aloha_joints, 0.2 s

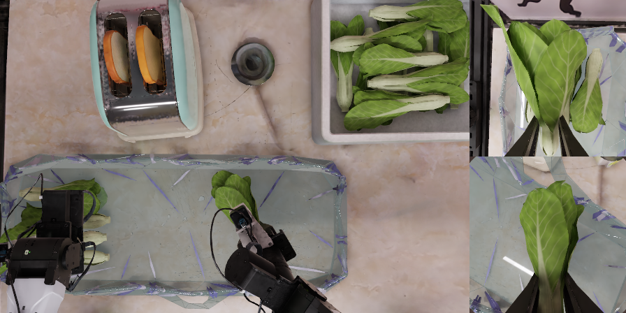R joints 56 96 59 -24 14 22, 254 -3 75, 46 25 -85, 50 -87 1, 30. L joints 0 86 58 -66 -22 -94, 232 371 95, -6 39 -92, 100 7 -3, 29. Camera 366 10 953, 4 3 -100, 0 -100 -3
[0.001, 1.501, 1.016, -1.149, -0.387, -1.634, 0.31, 0.971, 1.675, 1.028, -0.426, 0.239, 0.384, 0.32]

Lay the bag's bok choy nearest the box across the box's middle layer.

[0.013, 1.477, 1.039, -1.185, -0.414, -1.637, 0.26, 0.969, 1.643, 1.049, -0.471, 0.227, 0.368, 0.26]
